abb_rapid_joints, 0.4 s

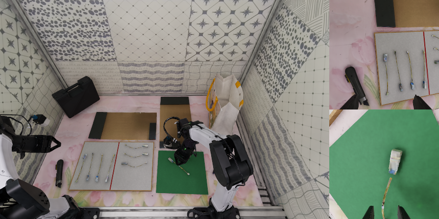R joints 22 100 62 -57 -18 -35, 235 -156 51, -22 27 -94, 78 -53 -33, 28. L joints 39 76 76 -79 27 40, 236 400 229, 42 -25 -87, -11 -97 22, 63. Camera -116 -79 896, 63 0 -77, 0 -100 0
T_ROB_R: MoveAbsJ [21.5,100.4,62.3,-57.5,-18.3,-35.2], vmax, fine, tool0;
T_ROB_R: g_MoveTo 27.9;
T_ROB_L: MoveAbsJ [39.0,75.7,76.4,-78.9,26.7,39.9], vmax, fine, tool0;
T_ROB_L: g_MoveTo 62.8;

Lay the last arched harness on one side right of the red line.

T_ROB_R: MoveAbsJ [20.7,101.0,61.8,-58.6,-21.3,-37.0], vmax, fine, tool0;
T_ROB_R: g_MoveTo 28.3;
T_ROB_L: g_MoveTo 62.4;
